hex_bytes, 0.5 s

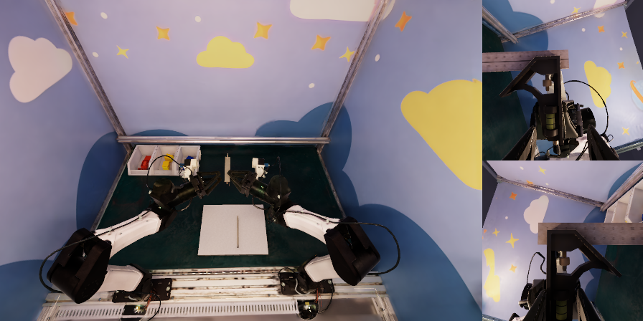R -21 603 467, -88 -12 47, 0 97 25, 28. L -73 594 449, 88 -14 46, 0 -96 -29, 51. Camera 891, 2 74 67, 100 -3 0

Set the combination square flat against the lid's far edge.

800800800800800800FFF7AD7FC8AA8047EC800774
